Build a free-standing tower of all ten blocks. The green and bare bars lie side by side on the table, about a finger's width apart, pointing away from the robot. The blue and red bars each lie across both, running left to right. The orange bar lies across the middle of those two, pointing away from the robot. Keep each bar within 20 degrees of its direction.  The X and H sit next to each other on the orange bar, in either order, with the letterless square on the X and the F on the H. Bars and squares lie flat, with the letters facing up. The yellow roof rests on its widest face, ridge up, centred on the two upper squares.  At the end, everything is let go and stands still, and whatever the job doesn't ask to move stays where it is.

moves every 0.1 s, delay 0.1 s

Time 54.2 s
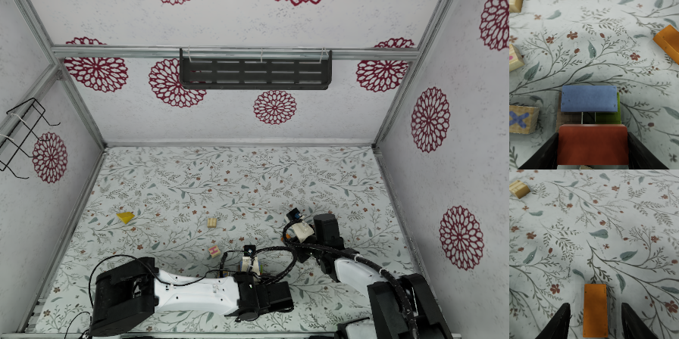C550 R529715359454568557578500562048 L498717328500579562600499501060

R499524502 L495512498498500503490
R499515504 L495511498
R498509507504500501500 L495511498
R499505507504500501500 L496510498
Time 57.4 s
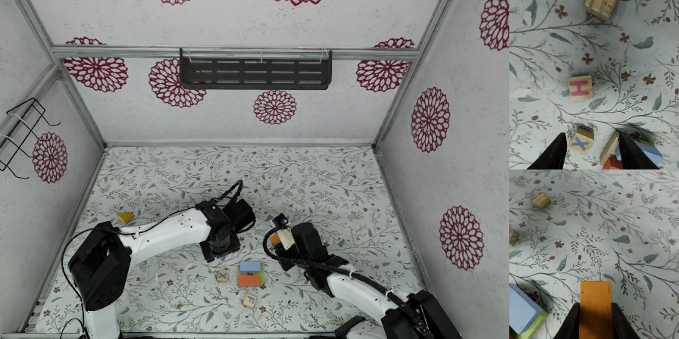C550 R517710351458568561583501556028 L475710346495599515591498542050

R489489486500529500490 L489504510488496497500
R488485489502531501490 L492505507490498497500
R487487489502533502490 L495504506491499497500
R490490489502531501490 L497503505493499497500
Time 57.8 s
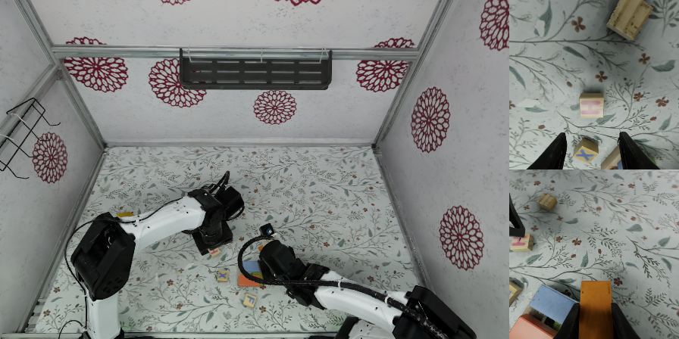C550 R508709342471570565592501540028 L470713350497600505587501549050

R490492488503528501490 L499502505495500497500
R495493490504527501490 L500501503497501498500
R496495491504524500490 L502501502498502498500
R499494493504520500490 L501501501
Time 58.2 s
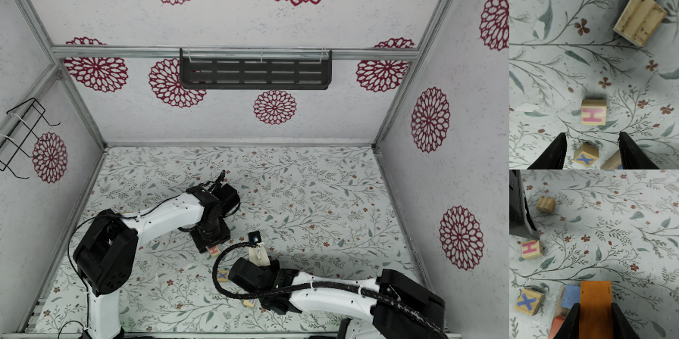C550 R500709336484571569598501522028 L469715351498600501586501550050

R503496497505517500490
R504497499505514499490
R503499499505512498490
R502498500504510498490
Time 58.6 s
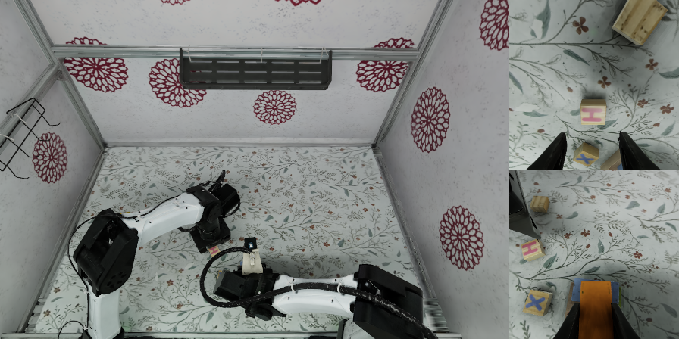C550 R498710333492571570600502509028 L469715351499600500587501550050

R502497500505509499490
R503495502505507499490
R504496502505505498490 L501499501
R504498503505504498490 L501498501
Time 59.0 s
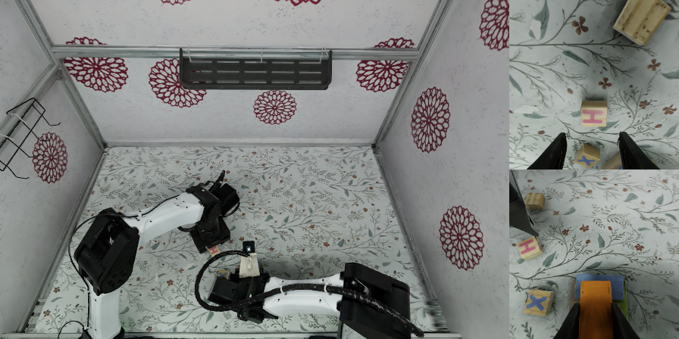C550 R496712332496571570600502504028 L469715351499600499587501549050

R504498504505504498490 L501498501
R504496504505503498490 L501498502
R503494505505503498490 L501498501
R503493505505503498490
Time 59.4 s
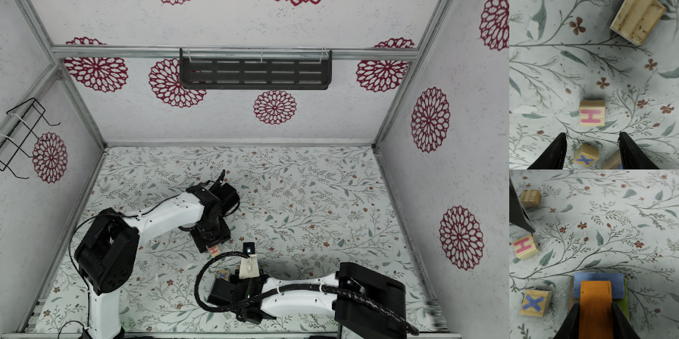C550 R497713332497571570600502502028 L469715352500600499587501549050

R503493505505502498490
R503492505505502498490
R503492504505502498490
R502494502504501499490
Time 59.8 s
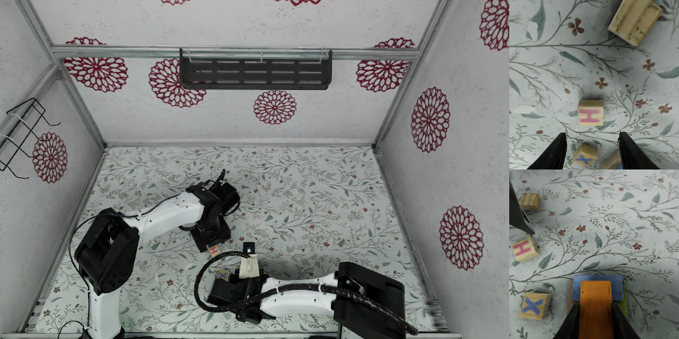C550 R497713332498569572600502501028 L469715352500600500587500549050

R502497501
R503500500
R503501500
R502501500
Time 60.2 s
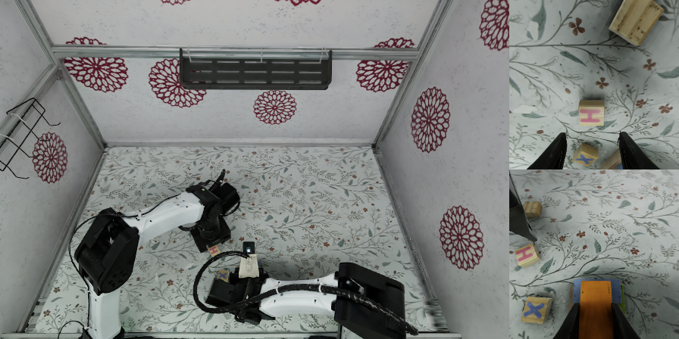C550 R497711333499567574600501501028 L469715352500600499587501549050

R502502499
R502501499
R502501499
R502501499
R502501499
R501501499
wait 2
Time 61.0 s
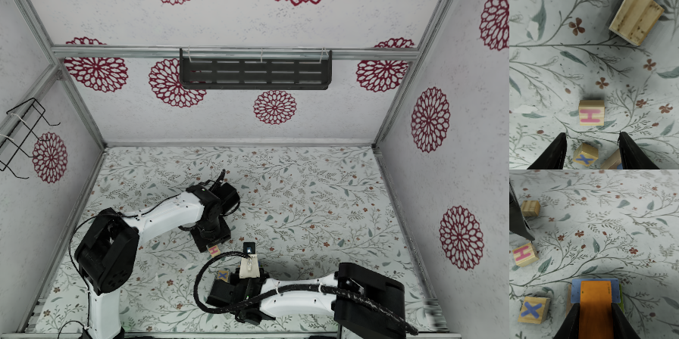C550 R498712333499567574600500500028 L469715352500600499587501549050

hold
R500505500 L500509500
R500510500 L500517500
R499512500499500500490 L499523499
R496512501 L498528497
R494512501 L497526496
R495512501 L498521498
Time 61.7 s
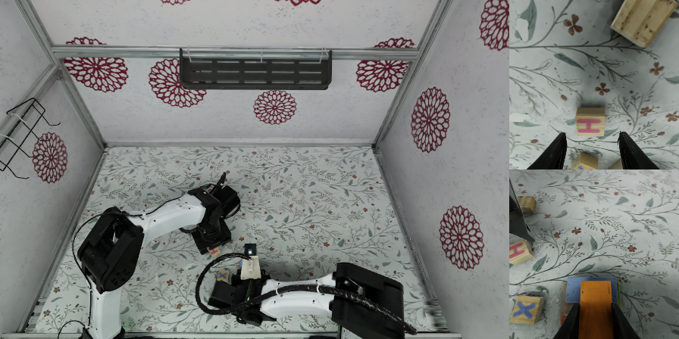C550 R498713333500567574600500500028 L469720352499600499587501549050

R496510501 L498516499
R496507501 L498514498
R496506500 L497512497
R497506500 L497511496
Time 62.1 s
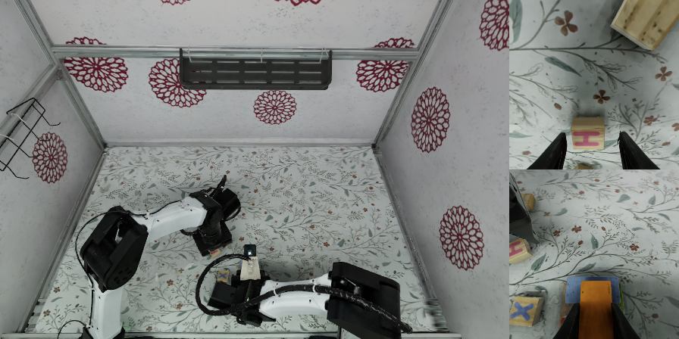C550 R498715333500567574600500500028 L470722352500600500587500549050

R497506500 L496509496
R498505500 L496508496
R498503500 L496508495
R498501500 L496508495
